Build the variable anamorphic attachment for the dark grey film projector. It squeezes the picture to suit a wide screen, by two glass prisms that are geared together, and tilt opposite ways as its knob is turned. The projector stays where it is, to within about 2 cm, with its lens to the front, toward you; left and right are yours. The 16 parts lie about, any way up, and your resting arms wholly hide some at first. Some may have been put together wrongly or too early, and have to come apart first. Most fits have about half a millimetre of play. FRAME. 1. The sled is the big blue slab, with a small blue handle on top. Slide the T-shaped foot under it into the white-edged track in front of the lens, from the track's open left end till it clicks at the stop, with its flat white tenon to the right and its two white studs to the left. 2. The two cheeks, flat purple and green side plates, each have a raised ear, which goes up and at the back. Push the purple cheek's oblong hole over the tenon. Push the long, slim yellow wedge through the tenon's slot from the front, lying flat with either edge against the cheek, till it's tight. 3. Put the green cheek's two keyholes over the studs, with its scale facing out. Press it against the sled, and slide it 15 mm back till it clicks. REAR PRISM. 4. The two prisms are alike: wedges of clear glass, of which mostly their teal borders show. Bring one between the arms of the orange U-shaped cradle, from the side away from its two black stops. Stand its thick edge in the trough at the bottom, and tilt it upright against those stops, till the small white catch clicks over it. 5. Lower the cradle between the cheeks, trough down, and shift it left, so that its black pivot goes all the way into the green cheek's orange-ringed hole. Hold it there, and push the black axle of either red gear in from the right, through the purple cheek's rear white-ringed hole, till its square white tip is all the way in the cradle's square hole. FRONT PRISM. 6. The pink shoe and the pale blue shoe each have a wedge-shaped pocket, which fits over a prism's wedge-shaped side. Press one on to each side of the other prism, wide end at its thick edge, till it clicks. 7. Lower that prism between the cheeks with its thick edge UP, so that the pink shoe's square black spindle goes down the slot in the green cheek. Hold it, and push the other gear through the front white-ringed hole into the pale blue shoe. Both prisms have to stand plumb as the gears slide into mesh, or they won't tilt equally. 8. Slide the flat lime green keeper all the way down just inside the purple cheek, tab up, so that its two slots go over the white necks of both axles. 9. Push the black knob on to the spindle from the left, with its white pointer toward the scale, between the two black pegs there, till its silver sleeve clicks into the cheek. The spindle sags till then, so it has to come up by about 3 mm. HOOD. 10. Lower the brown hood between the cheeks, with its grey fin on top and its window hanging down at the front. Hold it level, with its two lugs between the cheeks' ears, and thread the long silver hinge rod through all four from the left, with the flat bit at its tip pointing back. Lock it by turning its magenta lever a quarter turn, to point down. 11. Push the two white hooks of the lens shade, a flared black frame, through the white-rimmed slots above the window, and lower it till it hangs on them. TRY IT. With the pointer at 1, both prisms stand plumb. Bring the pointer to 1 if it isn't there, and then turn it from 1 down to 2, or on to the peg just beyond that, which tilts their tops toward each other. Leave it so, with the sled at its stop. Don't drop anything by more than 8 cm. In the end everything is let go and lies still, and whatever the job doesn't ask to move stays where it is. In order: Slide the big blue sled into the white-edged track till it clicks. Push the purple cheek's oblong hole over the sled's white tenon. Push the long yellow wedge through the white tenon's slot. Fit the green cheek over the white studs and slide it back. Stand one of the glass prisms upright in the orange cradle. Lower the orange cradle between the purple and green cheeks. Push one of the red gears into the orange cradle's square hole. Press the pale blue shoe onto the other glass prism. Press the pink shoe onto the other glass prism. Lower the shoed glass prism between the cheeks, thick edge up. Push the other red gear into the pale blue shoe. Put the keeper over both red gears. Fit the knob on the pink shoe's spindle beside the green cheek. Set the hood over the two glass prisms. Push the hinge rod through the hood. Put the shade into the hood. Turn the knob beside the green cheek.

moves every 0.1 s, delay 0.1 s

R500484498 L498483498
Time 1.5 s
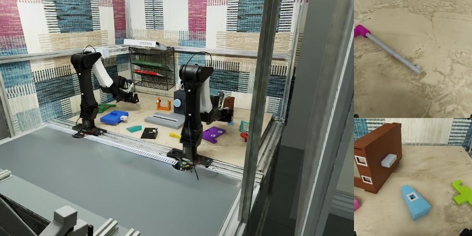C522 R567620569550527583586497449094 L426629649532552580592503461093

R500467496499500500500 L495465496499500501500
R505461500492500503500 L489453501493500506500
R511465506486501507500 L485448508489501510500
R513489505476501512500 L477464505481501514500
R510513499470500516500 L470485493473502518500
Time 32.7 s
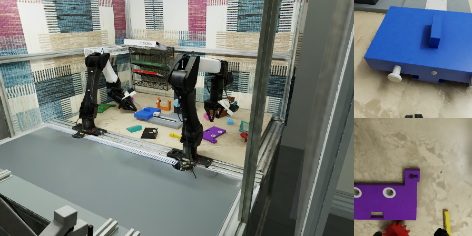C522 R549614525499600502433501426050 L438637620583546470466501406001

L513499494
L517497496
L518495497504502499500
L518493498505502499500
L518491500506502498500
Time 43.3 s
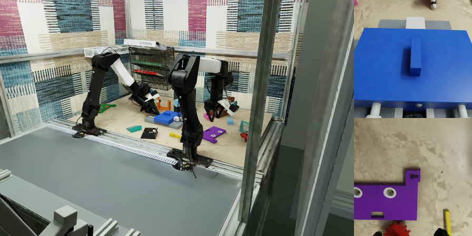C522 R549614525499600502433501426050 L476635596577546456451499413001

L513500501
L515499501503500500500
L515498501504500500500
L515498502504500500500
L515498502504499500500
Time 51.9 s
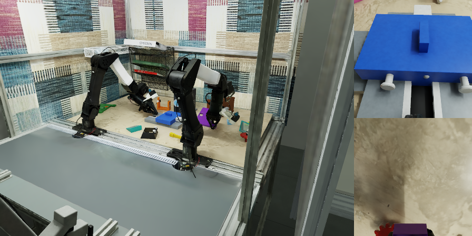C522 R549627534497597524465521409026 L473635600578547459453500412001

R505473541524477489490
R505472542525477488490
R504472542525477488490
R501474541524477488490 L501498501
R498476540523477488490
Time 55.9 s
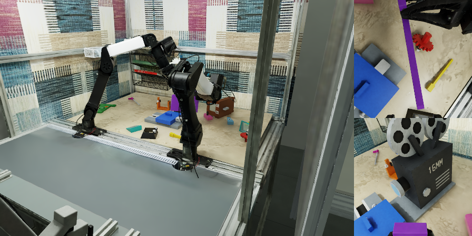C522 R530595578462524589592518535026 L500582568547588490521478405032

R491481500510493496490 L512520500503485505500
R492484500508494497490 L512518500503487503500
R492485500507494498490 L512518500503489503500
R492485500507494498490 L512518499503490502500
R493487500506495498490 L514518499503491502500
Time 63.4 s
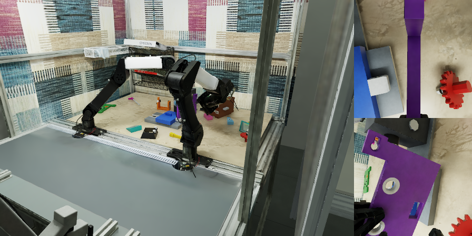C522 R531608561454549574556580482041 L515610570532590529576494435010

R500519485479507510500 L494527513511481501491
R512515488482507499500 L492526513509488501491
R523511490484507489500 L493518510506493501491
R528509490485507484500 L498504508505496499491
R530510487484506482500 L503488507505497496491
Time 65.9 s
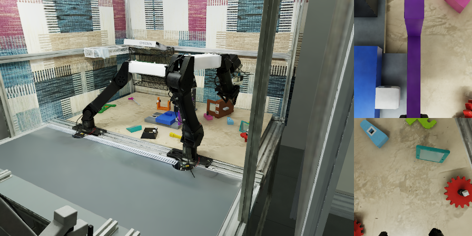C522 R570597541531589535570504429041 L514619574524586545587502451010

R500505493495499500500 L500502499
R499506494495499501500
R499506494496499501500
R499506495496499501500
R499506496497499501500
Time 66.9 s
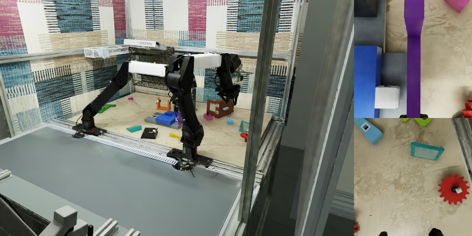C522 R570597540532589532571500429041 L514619574524586545587502451010

R500503500
R500503500
R499503500
R499503500
R499503500
R500503500
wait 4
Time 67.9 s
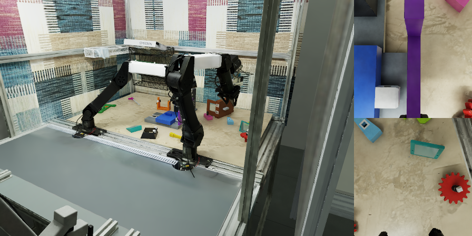C522 R570598539531590531571500429041 L514619574524586545587502451010

hold
L498502500
L496503500499500499491
L495503501
L496496502499500497491
L496497503
L496499504
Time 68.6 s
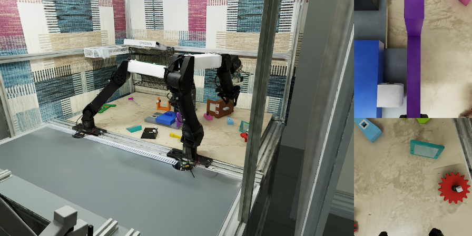C522 R570598539531590531571500429041 L512622574523587544587502450010

L497499504
L497499504
L497499503
L498499503
L498499503
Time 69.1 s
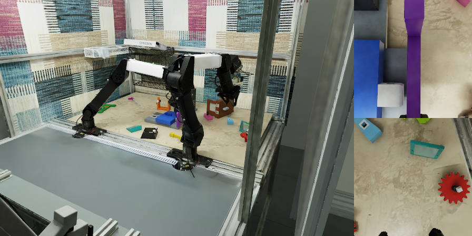C522 R570598539531590531571500429041 L511622574525586544587500450010

L497499504
L498499502
L498499501
L498499501
L498499501
L499499501
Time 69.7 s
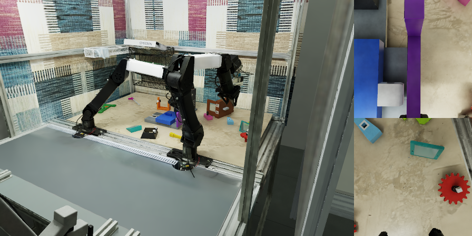C522 R570598540531590531571500429041 L511622574525587543587500450010

L499499502
L499499502
L499499502
L499499502
L499499502
L499499502
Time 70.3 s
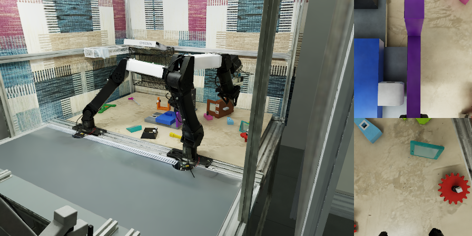C522 R570598539531590531571500429041 L511622574525587543586500450010

hold
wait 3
L500498502
L500498503501500499491
L500498503
L501498502
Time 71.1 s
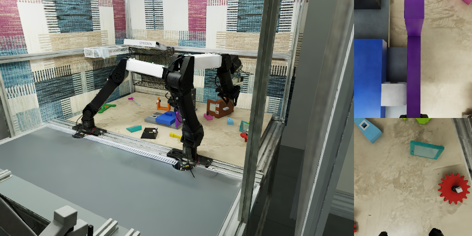C522 R570598540531590531571500429041 L510622574524587543587501450010

L503498501
L504498501
L504498501
L504498501
L504498501
L503498501
L503499501
L502499501
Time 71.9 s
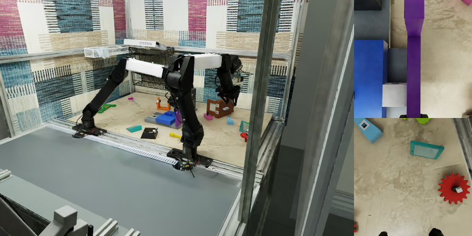C522 R570598540531590531571500429041 L510622575525587543586501450010

hold
hold
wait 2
R491507509504501507500
R484514518508502513500
R477519524511503519500
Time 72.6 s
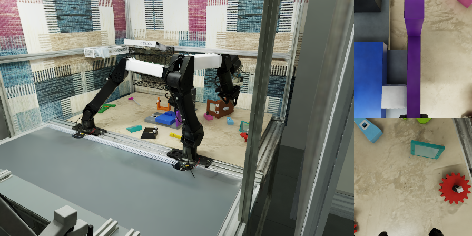C522 R570599540530590532570502429041 L510622575525586544587500450010

R473521527512504523500
R471519529512504525500
R469517528512505526500
R468515527511505526500
R467514525510506527500
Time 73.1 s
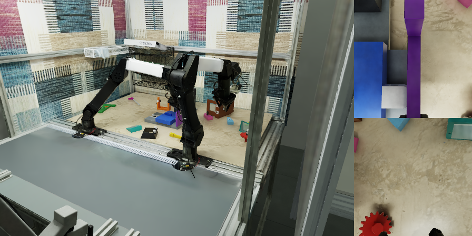C522 R561607547508591541562528427041 L510622575525586544587500450010

R467512524509506527500
R466511522509506528500
R466509520507506528500
R465507519506506529500
R465505518505505529500
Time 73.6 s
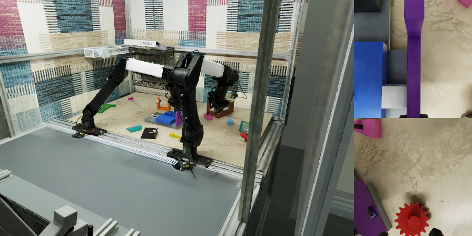C522 R550613554484586549544551426041 L510622575525586544587500450010

R465505516505505529500
R465504514503505530500
R466502513502505529500
R474499511502503523500
R476498508501503521500
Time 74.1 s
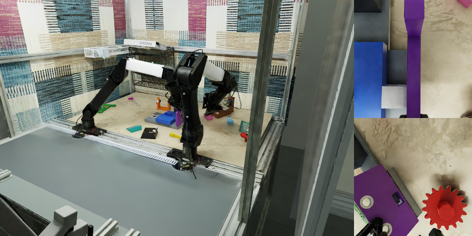C522 R539616558463576553521563425041 L511621575525586544587500450010

R478498507501503520500
R477499506500502520500
R481499505499501516500
R483498504499501515500
R484498503499501514500
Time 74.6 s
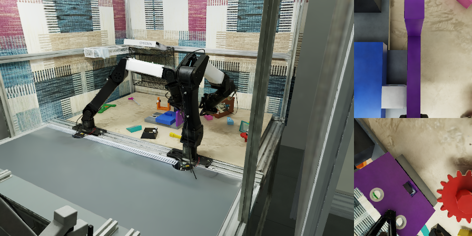C522 R534616560452568556506566425041 L511621575525586544587500450010

R483499502499501515500
R482499502499500515500
R482499502499500515500
R485498502499500512500
R488498501499500509500
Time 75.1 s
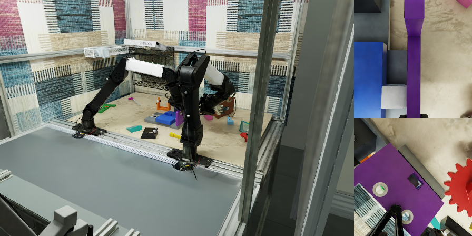C522 R530616561445562556497566425041 L511621575525586544587500450010

R491498501499499507500
R492498501499499506500
R492499500499499506500
R492498500499499505500
R494499500499499504500
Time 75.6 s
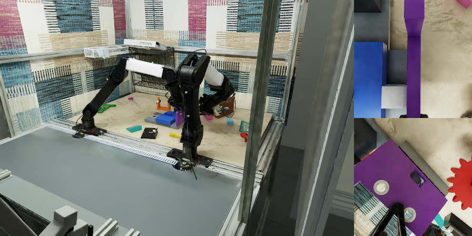C522 R529616561443560556494565425041 L511621575525586544587500450010

R496499499499499503500
R497500499
hold
hold
hold
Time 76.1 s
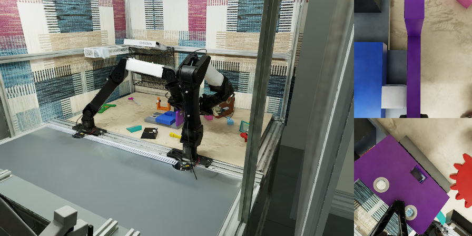C522 R528616561441558556493565424041 L511621575525586544587500450010

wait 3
L499500501
L498500502
L497500502
L496500502
L495501502
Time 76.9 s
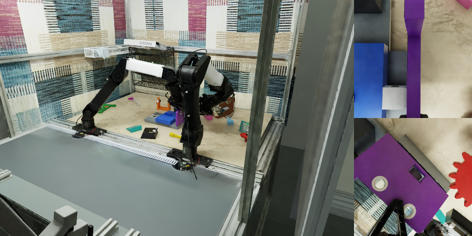C522 R528616561441558556493565424041 L511621575525586544587500450010

L494501502499500501491
L494499502
L493499502
L492499501
L491499501
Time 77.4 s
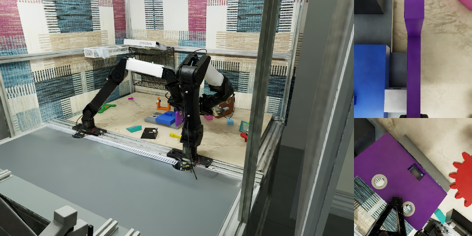C522 R528616561441558556493565424041 L510622576525586544587500451010

L491499501
L492499501
L492499501
L492499501
L492499501
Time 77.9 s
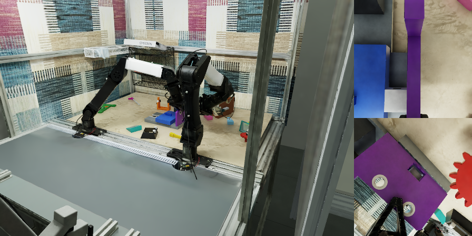C522 R528616561441558556493565424041 L510622576526586544587499450010

L492499501
L493500501
L494501501
L497501501
hold
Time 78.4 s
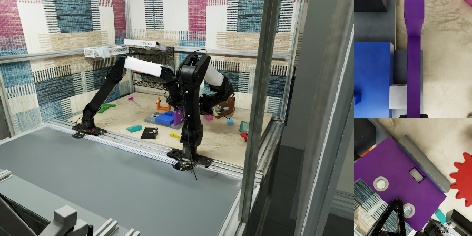C522 R528616561441558556493565424041 L508622577524587543587500450010

hold
L502500499
L502500499
L502500499
L502500499
L502500499
L502500499
L502500499
L502500499
L500500501
L497500503
L495500504
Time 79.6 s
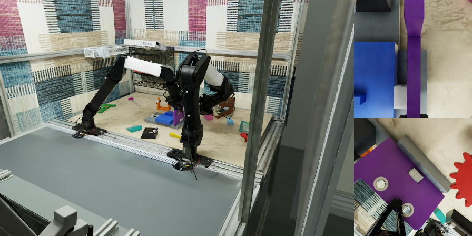C522 R528616561441558556493565424041 L507622577524587543587501450010

L493500504
L493500505
L492500506
L491500506
L492500505
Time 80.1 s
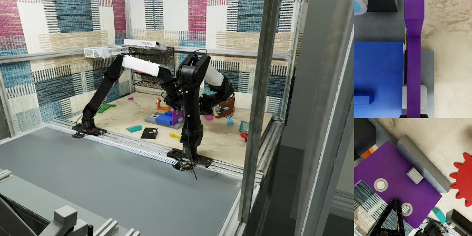C522 R528616561441558556493565424041 L504622578524586544587501451010

L495500504
L499500502
hold
hold
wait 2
L501500500499500500516
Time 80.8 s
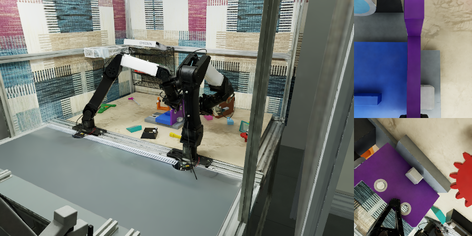C522 R528616561441558556493565424041 L503622579524586544587501450010

L501500500499500500516
L501500500499500500513
hold
L501500498
L501500497
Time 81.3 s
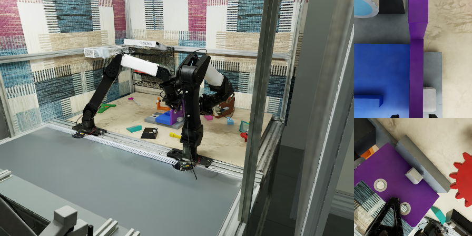C522 R528616561441558556493565424041 L503622580524586544587501451024

L501500497
L501500498
hold
hold
hold
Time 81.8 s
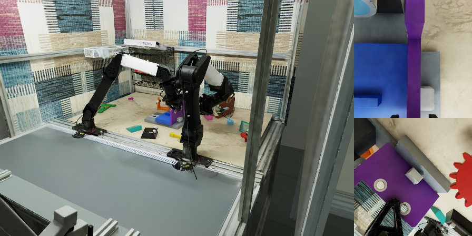C522 R528616561441558556493565424041 L503621580524587543587500451024

hold
R497501498502496496490 L496487494500502500500
R493502496503492492490 L493474488500503499500
R492502496504491491494 L491467487500504499500
R492503494504490490500 L489458485499507497500
R493504493504490490500 L488456486498509497500
